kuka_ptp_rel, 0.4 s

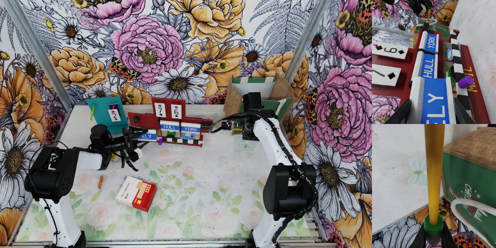R joints 1 100 89 -50 16 -83, 429 -341 179, 47 -26 -84, 85 -11 51, 18. L joints -7 113 52 53 60 84, 424 103 149, 38 -92 -7, -23 -2 -97, 54. Camera -135 -58 885, 65 -1 -76, -1 -100 1

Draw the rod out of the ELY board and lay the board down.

R: PTP_REL {A1 0.00, A2 -0.11, A3 -0.08, A4 0.00, A5 0.18, A6 0.00}
R: GRIP(3.6)
L: PTP_REL {A1 -9.04, A2 -10.39, A3 4.03, A4 -33.64, A5 -10.15, A6 -22.89}
L: GRIP(43.2)
